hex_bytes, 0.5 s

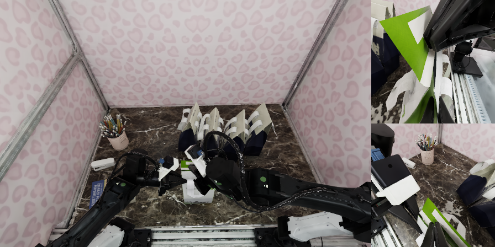R 9 585 286, -63 52 58, 67 -1 74, 0. L -19 659 274, 97 25 4, 8 -17 -98, 8. Camera 879, -2 77 63, 100 2 0

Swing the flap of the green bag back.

7F97FC80E7F97FC802FFF800800800800800800FFF
